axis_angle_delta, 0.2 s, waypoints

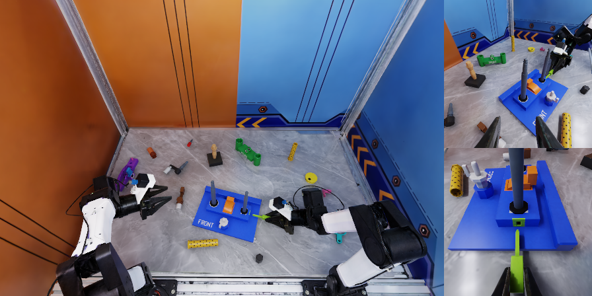R 243 -122 29, 21 84 -50, 96 -26 -3, 12. L 246 243 205, 45 -86 -25, -88 -47 0, 40. Camera -135 49 872, 66 1 -75, 1 -100 -1

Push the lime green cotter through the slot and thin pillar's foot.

right position: 0.4 0.6 0.0; rotation: -0.37 -0.89 0.26 0.5; gripper: 0.0
left position: 0.0 0.0 0.0; rotation: -0.37 -0.48 0.79 0.4; gripper: 4.0
